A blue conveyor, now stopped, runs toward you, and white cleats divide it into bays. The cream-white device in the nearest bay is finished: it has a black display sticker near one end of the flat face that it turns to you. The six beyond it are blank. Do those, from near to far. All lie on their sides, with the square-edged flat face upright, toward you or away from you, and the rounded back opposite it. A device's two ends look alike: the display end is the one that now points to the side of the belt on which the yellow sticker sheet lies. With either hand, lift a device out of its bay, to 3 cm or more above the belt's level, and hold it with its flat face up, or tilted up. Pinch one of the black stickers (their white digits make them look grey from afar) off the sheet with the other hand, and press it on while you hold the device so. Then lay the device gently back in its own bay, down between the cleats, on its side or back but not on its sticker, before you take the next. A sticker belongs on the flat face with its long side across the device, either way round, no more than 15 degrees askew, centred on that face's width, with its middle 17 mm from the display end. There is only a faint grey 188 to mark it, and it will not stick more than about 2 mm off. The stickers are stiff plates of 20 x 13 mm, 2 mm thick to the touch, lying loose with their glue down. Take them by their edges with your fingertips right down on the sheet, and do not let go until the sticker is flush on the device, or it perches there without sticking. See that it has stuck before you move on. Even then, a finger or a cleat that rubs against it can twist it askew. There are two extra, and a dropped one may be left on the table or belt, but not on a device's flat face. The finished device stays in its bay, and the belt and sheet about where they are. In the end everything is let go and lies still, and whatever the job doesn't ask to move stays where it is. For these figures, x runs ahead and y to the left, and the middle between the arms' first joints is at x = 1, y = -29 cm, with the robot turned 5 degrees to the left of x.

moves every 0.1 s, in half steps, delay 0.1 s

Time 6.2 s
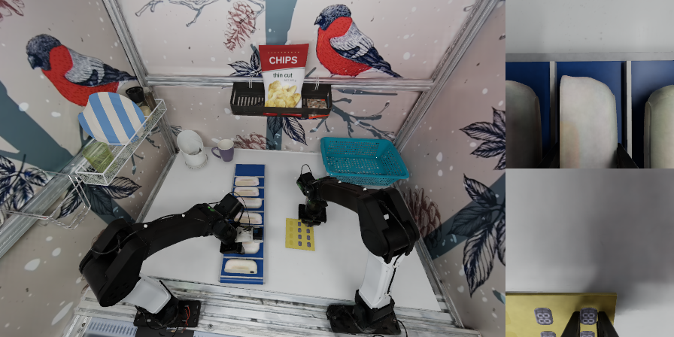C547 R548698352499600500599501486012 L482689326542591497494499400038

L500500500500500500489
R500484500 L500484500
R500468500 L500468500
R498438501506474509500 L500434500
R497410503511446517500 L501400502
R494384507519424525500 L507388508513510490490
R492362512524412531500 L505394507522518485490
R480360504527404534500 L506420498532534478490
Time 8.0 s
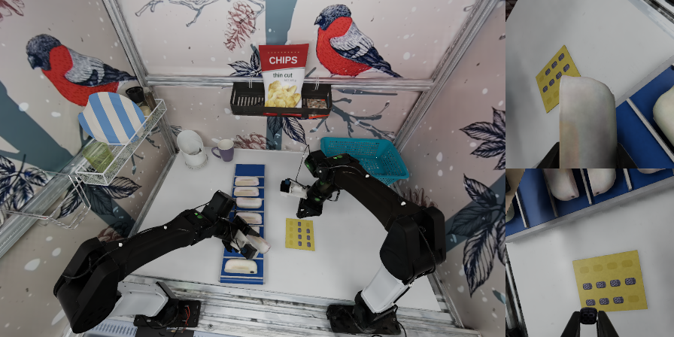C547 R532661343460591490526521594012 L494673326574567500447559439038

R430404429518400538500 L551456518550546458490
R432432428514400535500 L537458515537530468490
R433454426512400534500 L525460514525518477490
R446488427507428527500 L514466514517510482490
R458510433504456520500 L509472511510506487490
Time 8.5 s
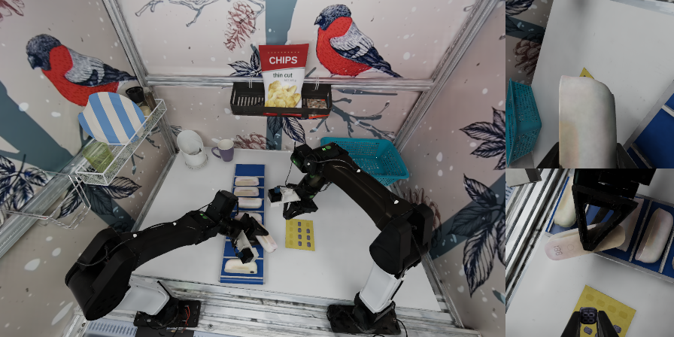C547 R518651335455585474465510593012 L501671327583555495447577464038

R471514445502480514500 L507476512508502488490
R475506460505490513500 L507478512507502491490
R477484475509496518500 L506480510505500491490
R479474480511498517500 L505486507502500495490
R485468485508500514500 L504488505
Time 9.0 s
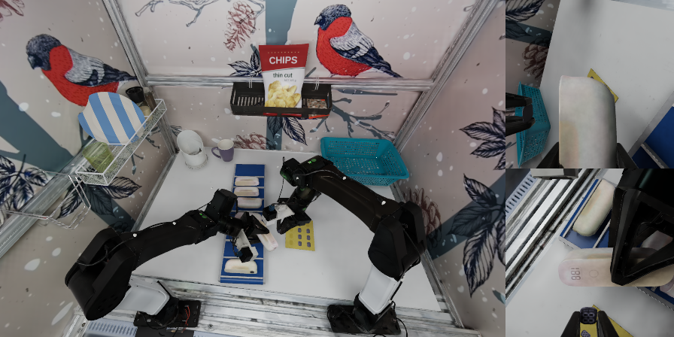C547 R514659327457584466452511587012 L502669328586552495450580468038

R488468486505500513500 L503492503
R489468485503500512500 L502494504
R491468484502500510500 L502494504
R492466481502500510500 L502494504
R494466481502500510500 L502494504
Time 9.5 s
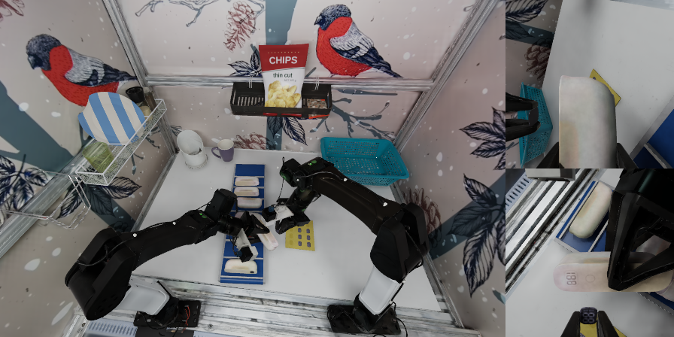C547 R513659328455584468452508587012 L502668328586551495450581468038

R495470483501498508500 L501494502
R497480488500500506500
R499494492
R500500496
R501502497
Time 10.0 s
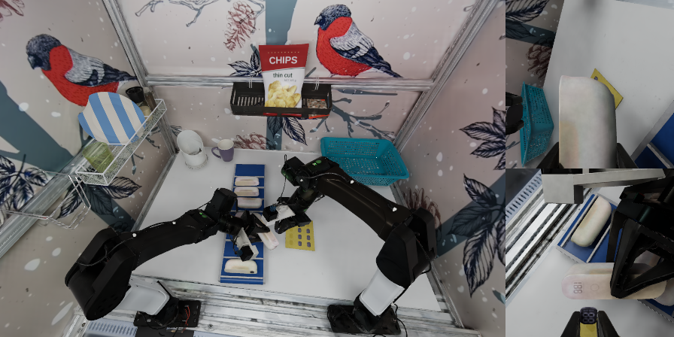C547 R512655326451582469452504587012 L502668328586550496451581468038

hold
hold
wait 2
R501508491500498500500
R501512482502496499500
R496518480
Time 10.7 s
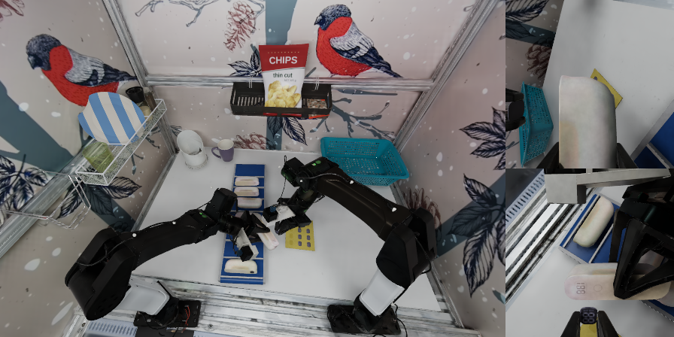C547 R513656324452582467451506587012 L502668328586551495451581468038

R489514489506498504500
R488508503509500505500
R491504510508500503500
R492500512508502503500
R494498511506500504500
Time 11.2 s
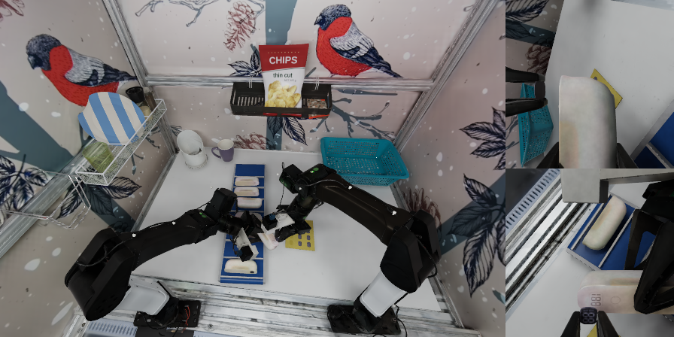C547 R512658321454582466450507586012 L502668328586551496451581468038

R496498510506500504500
R496498510506500504500
R497498508505500502500
R499498507
R496504502
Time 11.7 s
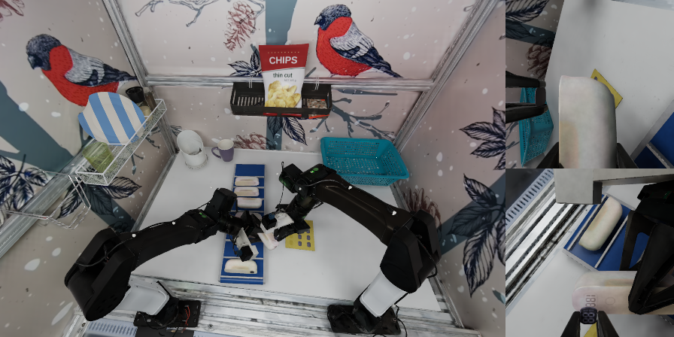C547 R512658322452582467450505586012 L502668328586551496451581468038

R496510500
R494518496
R491520495
R491518495
R492516497
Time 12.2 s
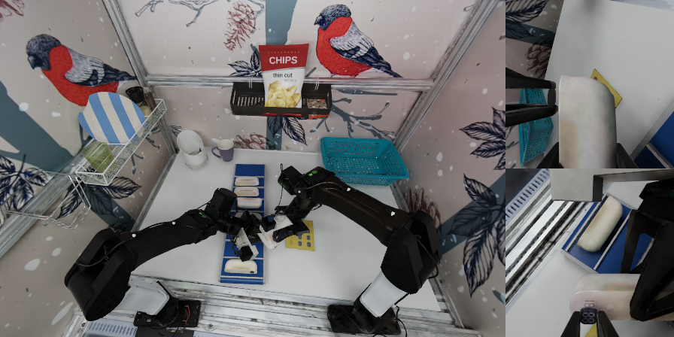C547 R511661321452582468450504586012 L502668328586551495451581468038

R495512498
R497508499
R500506500
hold
R500504500
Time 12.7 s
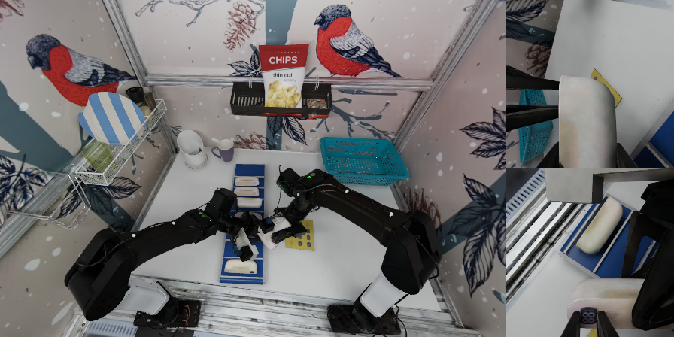C547 R510662321452582468450504586012 L502668328586551496451581468038

hold
hold
hold
hold
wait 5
R502502499500500500512
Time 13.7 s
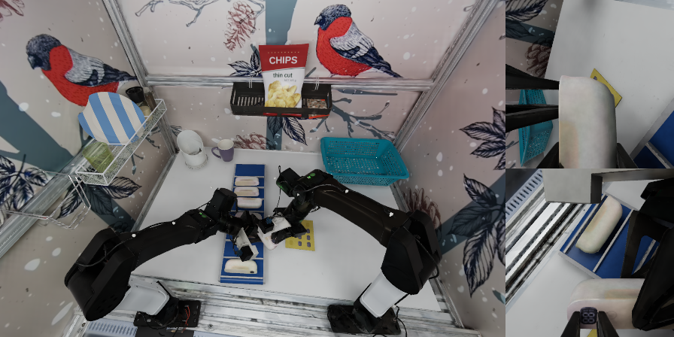C547 R510662321452582468450504587012 L502668328586551496451581468038

R502502499500500500512
R502502499500500500508
R503502497
R503502497
R503502497
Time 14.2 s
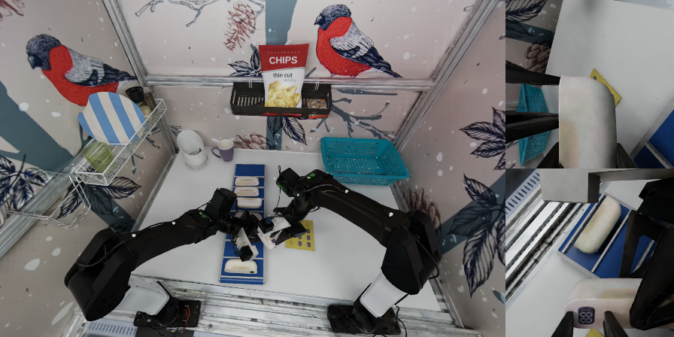C547 R509662321452582469450503587022 L502668328586551496450581468038

R506492500497500499510
R512482504497500499510
R527482513497500499505
R540482525
R533484523
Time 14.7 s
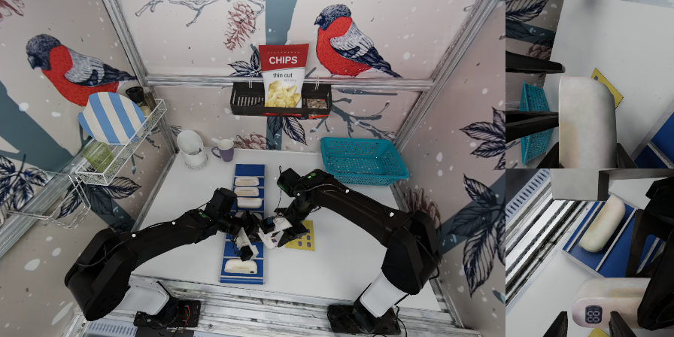C547 R511662321453582467450506586032 L502667329586550496451582469038

R518486518 L498506496
R505488511 L496508495
R500488511 L496508495
R498488512 L496508495
R498488512 L498506494
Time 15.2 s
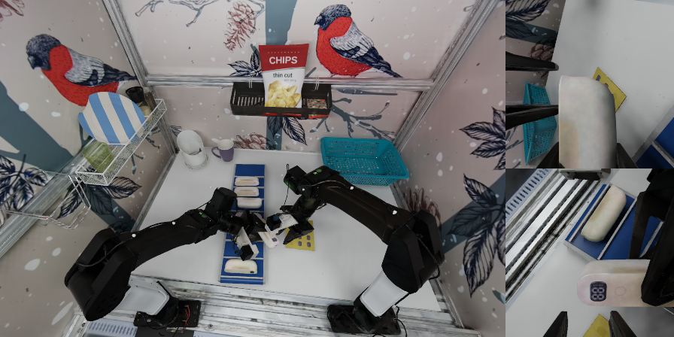C547 R515661322453582467450506587032 L502667329587550497452582469038

R498492512 L498506494
R500498506 L498506496
L498504496
L499504498
hold
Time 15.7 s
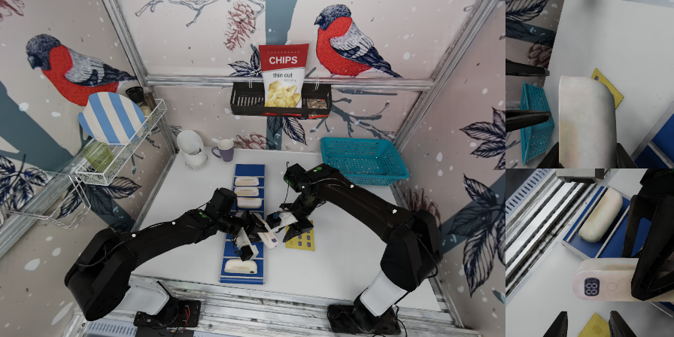C547 R515660323453582468449505586032 L502667328586551496451581468038

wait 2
R511476511495528493494 L493494499493492505490
R525454518491556484494 L484486498485484511490
R543450530486578477500 L470488495472466520490
R557450535487590473500 L459490500462452529490
R565482538485594469500 L451504503454442536490
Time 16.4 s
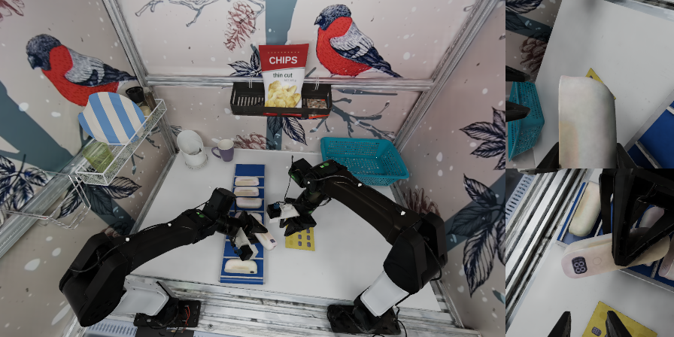C547 R518656327451584475472512595026 L499666327584555497450575457038

R566512540483596468500 L447520502449438540490
R563538539483598468500 L444530499446436543490
R564552541483600468500 L440530496447436545490
R562554546487600469500 L438524497447434545490
R561550553492600469500 L438518497449434545490
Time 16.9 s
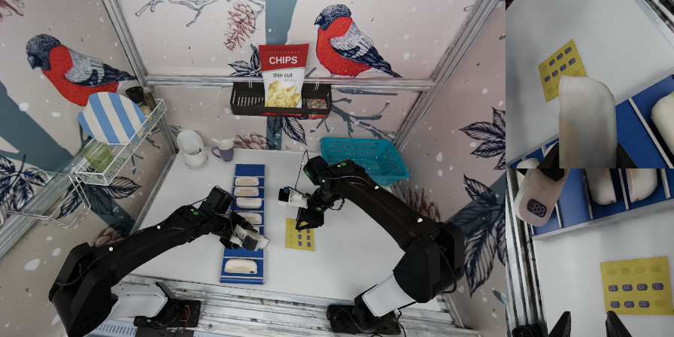C547 R530659332459591489531526592026 L491669326569572503458544421038

R559550556493600468500 L447530498447434545490
R561550555493600468500 L455544497445436546490
R561556553493600468500 L466550497453444543490
R560566551491602467500 L472546496461454537490
R550580542489602468500 L480544498478470526490
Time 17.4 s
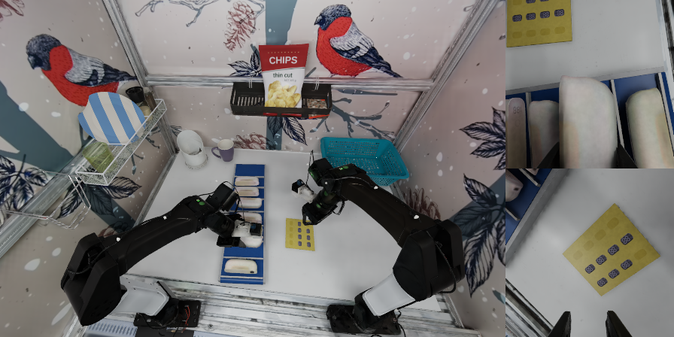C547 R541668340475597500580521556026 L484674325550587498484507402038

R540586535491602467500 L486550502490482517490
R528590525493602466500 L488540503498490512490
R519590520493602466500 L490534502502496510490
R511578515498574475500 L491522506504498509490
R505568513504546483500 L493516505503500507490
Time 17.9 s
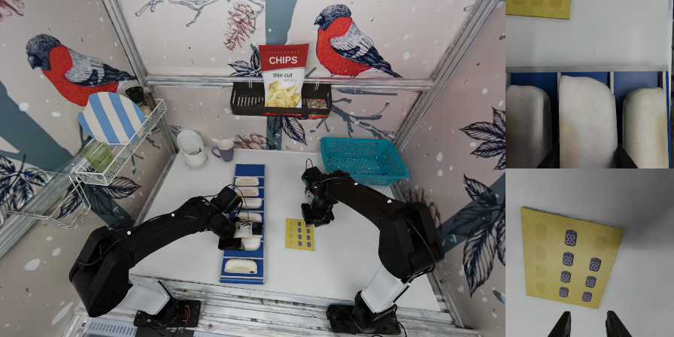C547 R546683343493600496600507500026 L483678324545589496494498400038

R505548513508524488500 L493518505503500507490
R503534514510514492500 L493518503503500507490
R503524512510508494500 L493532503503500507490
R503518507509504494500 L494544500502500506490
R503514503508502493500 L496548502
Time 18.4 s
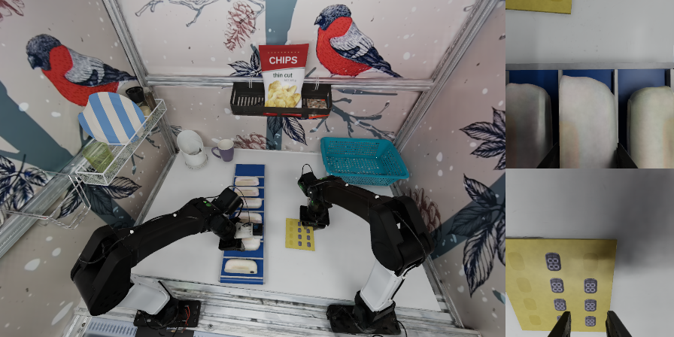C547 R546690344496600497599503485026 L482681325542590497494499400038

R504510505506502493500 L499544503
R503510503506502493500 L503528507
R503510503506500493500 L506518509
R503508501504500494500 L505508507
R503504501 L504506505
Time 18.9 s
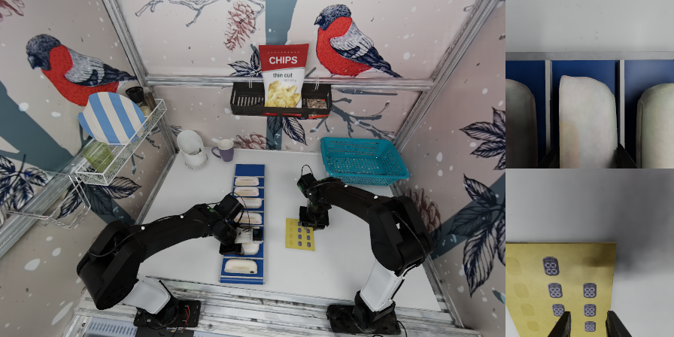C547 R546691345498600498599502485026 L482688325541591497495499400038

L501504502500500500515
L500504500500500500515
L497502499498500501511
L497504497
L497504497
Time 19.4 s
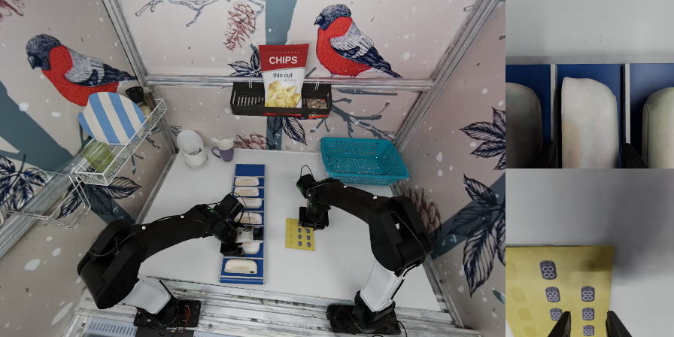C547 R546692345500600500599500485026 L483689325542591498495500400052

L497504497
L497482497
L498460496
L499432498
L503408503
L502414532
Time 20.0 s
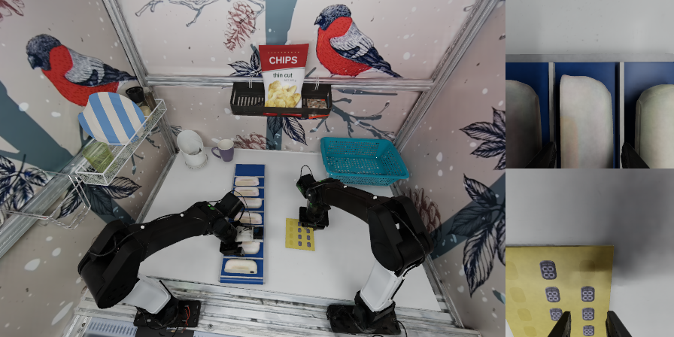C547 R546692345500600500599500485026 L482685325541591496495498400052

L497436555
L493474574
L494504580
L497522546496506502500
L502522521499508498500
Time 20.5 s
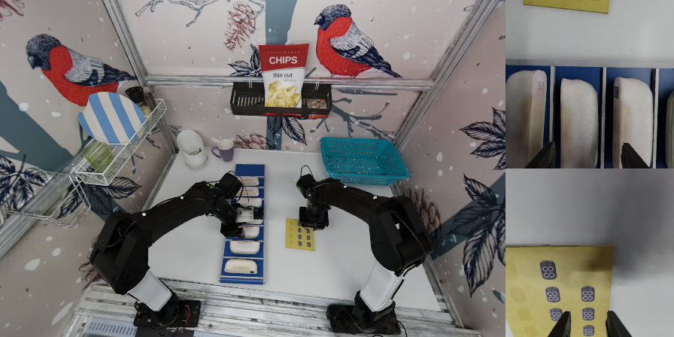C547 R546692345500600500599500485026 L482678339540592498498499400052

L505506502502508495500
L506500500502506495500
L506500498500504496500
L505498496
L505500496
